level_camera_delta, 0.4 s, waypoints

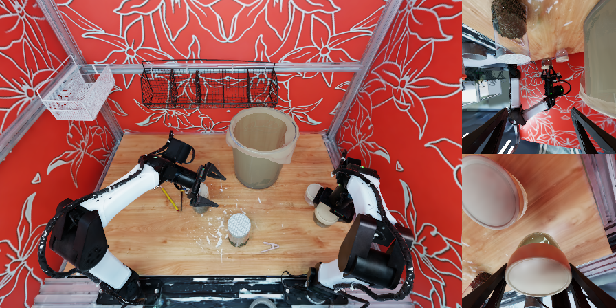R 348 752 357, -4 100 3, 80 5 -59, 81. L -45 636 378, 88 44 -17, 25 -12 96, 96. Camera 865, 0 76 65, 100 1 0

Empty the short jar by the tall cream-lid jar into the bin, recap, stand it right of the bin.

R502531487496484496476 L500500500500500500501
